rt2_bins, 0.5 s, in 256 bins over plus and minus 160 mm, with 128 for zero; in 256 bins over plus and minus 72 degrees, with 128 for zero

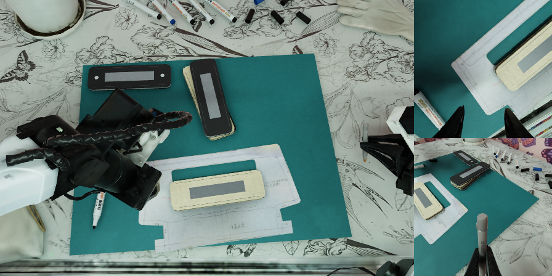R 248 -319 108, 56 68 -47, 77 -63 1, 8. L 215 72 70, 8 -25 -96, -57 -81 16, 46. Camera 23 -24 712, 39 -3 -92, -7 -100 0

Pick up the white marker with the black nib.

0 128 128 128 128 128 128 255 136 168 109 140 139 154 154
